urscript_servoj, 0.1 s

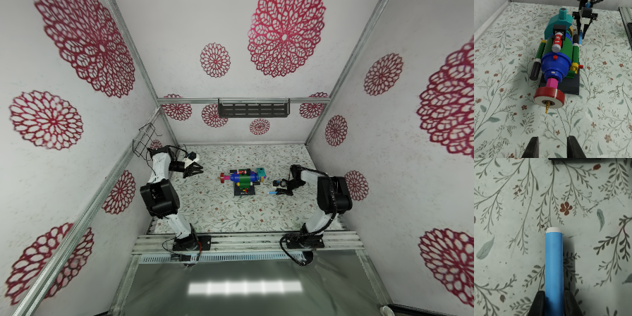R joints -2 102 55 -47 -36 -91, 280 -214 28, 0 58 -82, 100 -1 -1, 14. L joints 19 103 93 -94 60 106, 321 261 241, 16 -86 -49, -98 -18 -1, 23. Camera -137 65 878, 65 -1 -76, -2 -100 0
servoj([-0.0283, 1.7722, 0.9621, -0.8171, -0.6308, -1.5966]) # right
rq_move(215) # right
servoj([0.3278, 1.7993, 1.6289, -1.6417, 1.0410, 1.8463]) # left
rq_move(192) # left

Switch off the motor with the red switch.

rq_move(255) # right
rq_move(195) # left
